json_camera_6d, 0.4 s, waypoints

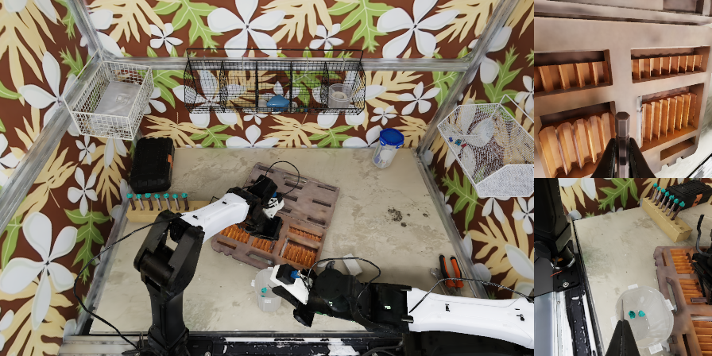R 25 262 677, -80 7 59, 36 -73 58, 2. L 23 183 912, 41 55 72, 84 7 -53, 10. Camera 885, 0 -63 -78
{"right": {"position": [0.025, 0.262, 0.677], "rotation": [-0.472, -0.682, -0.558, 0.362, -0.727, 0.583], "gripper": 0.002}, "left": {"position": [0.023, 0.183, 0.912], "rotation": [0.347, -0.829, 0.438, 0.844, 0.073, -0.531], "gripper": 0.010}}

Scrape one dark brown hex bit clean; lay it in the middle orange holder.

{"right": {"position": [0.024, 0.262, 0.676], "rotation": [-0.469, -0.685, -0.557, 0.368, -0.725, 0.582], "gripper": 0.000}, "left": {"position": [0.021, 0.182, 0.915], "rotation": [0.331, -0.836, 0.437, 0.856, 0.071, -0.512], "gripper": 0.000}}
